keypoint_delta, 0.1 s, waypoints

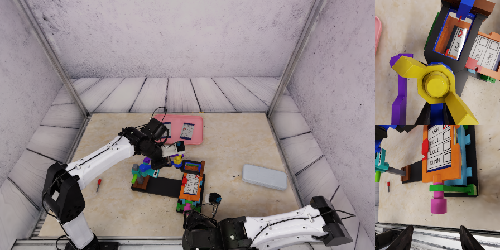R 18 755 223, -40 69 61, 80 58 -14, 55. L -81 729 429, 44 89 10, 20 1 -98, 12. Camera 892, 0 75 66, 100 0 0

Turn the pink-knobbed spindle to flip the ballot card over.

R501501500496502498505505498 L501499492501499489510500482
